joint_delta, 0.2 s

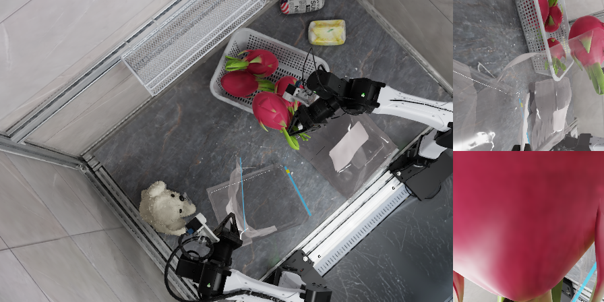R joints 31 104 95 -44 -40 61, 340 20 246, 7 79 -61, -27 -57 -78, 17. L joints 35 82 70 -82 60 25, 271 315 240, 46 -73 -50, -4 -59 81, 2. Camera 305 304 1351, 11 -9 -99, -65 -76 0

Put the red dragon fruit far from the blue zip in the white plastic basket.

R483525514481475487493 L500500500500500500498
